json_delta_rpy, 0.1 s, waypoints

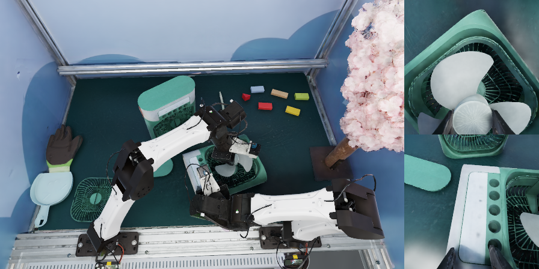R 154 -23 101, 69 30 -66, 40 -92 0, 35. L 252 -124 115, -10 -38 -92, -94 34 -3, 42. Camera -106 -4 894, 50 -2 -86, -4 -100 0

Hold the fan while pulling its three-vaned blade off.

{"right": {"position": {"x": -9.4, "y": -15.8, "z": -24.5}, "rotation": {"roll": -6.0, "pitch": 4.6, "yaw": 1.3}}, "left": {"position": {"x": 2.1, "y": -2.0, "z": 29.4}, "rotation": {"roll": -2.7, "pitch": -2.4, "yaw": 0.6}, "grip": 0.32}}
